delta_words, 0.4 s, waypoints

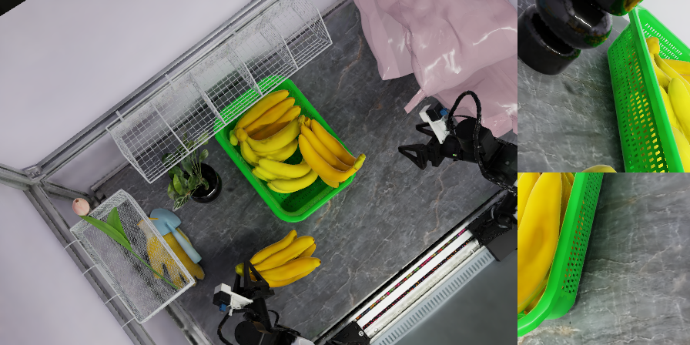R 380 1384 286, -75 59 31, 60 41 69, 91. L -43 1444 -38, -26 26 93, 64 -68 36, 26. Camera 1587, 0 99 14, 100 0 0

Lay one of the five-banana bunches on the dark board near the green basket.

R right 0 L left 10 down 34 near 5 tipaway 2 ccw 2 tipright 2 close 26
